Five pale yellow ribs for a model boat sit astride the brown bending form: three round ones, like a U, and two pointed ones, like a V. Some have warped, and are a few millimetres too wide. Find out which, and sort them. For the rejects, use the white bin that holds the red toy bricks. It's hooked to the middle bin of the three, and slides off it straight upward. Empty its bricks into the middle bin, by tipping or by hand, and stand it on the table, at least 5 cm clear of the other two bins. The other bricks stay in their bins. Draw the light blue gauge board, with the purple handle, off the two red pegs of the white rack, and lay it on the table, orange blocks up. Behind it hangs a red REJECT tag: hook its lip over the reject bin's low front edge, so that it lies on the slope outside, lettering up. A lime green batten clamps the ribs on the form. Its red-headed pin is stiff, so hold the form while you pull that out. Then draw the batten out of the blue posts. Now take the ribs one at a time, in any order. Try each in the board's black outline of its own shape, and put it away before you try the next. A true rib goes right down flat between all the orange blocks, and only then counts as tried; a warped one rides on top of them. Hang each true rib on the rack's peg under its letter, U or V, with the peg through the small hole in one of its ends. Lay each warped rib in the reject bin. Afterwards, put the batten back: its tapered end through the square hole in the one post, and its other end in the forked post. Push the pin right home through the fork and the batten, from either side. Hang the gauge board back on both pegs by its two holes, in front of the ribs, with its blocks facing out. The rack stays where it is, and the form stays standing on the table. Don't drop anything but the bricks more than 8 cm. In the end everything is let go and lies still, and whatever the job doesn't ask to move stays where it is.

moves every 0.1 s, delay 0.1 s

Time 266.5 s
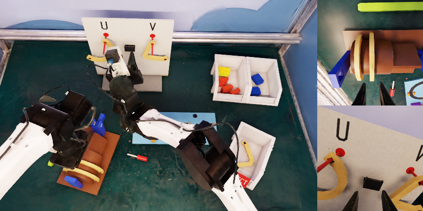C561 R480663388501499600596473499033 L447684308499600500528500596021

hold
hold
R500497500
R500497500
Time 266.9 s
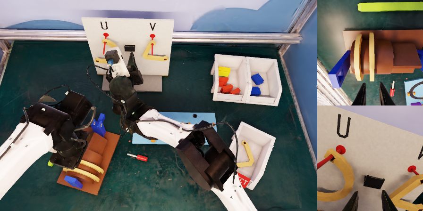C561 R480664388501500600596472499033 L447684308499600500528500596021

R500497500
R500497500
R500497500
R500498500
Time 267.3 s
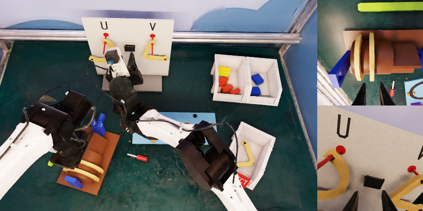C561 R480664388501500600596472499033 L447684308499600500528500596021

hold
hold
hold
hold
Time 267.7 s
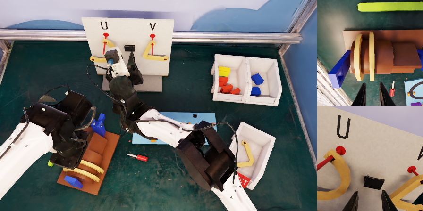C561 R480663388501499600596472499033 L447684308499600500528500596021

hold
hold
hold
hold
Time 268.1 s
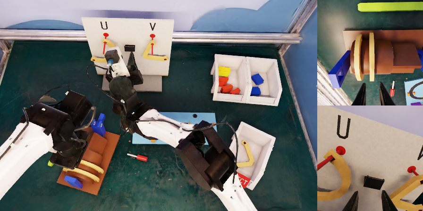C561 R480663388501499600596472499033 L447684308499600500528500596021

hold
L499508500
L499514501
L498519501
L499514503
L501512504
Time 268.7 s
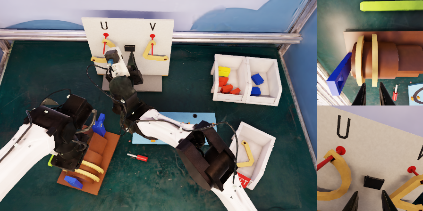C561 R480663388501499600596472499033 L447688307498600498528502596021

L501510505
L501511504
L500511504
L501510504
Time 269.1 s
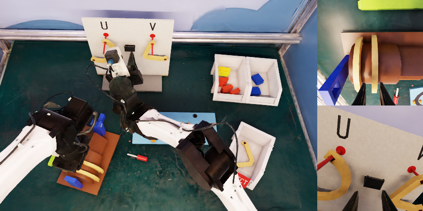C561 R480663388501499600596472499033 L447691307498600499528502596021

L500511503
L501508503
L500505503
L500503503
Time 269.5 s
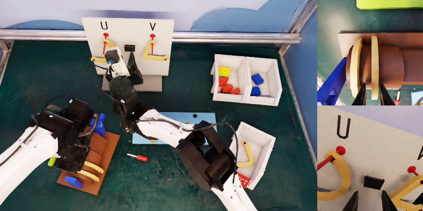C561 R480663388501499600596472499033 L447693307499600499528501596021

L500502502
L500502501
L500502501
hold
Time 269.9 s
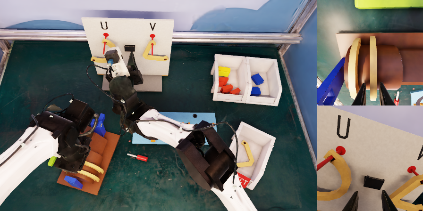C561 R480663388501499600596472499033 L447694308499600500528501596021

hold
hold
hold
hold
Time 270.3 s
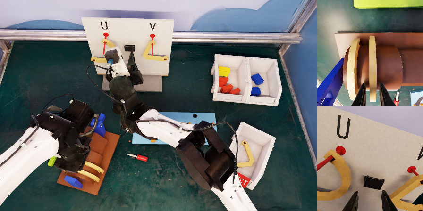C561 R480663388501499600596472499033 L447694308499600500528500596021

hold
R500501494496502502500 L500499500500500499479
R501503489493503504500 L500499500500500499479
R506505482488506507500 L500499500500500499494
R509504476484508509500 L500499500500500499493
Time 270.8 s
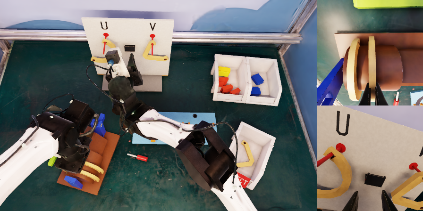C561 R479667387502504600597475499033 L447694308499600500528500596008

R514500471482510511500 L500499500500500499493
R519499470480511512500
R522504470479513512500
R523509469478513511500
